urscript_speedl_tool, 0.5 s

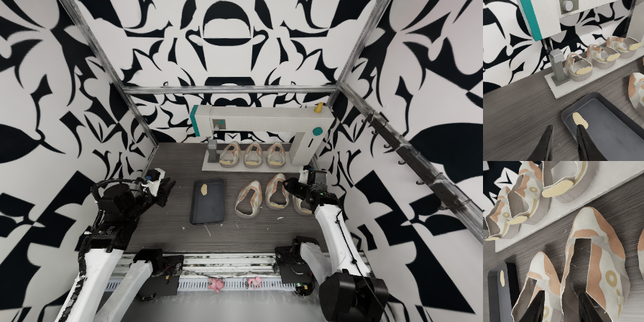R 227 639 364, -31 70 65, 80 56 -22, 31. L -289 532 313, 38 33 87, 88 16 -45, 22. Camera 802, 0 78 62, 100 -1 0

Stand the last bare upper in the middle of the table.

speedl(in_tool([0.022, 0.019, -0.004, -0.02, 0.01, -0.04]), a=5) # right
rq_move(167) # right
speedl(in_tool([0.000, 0.000, 0.000, 0.00, 0.00, 0.00]), a=5) # left
rq_move(193) # left
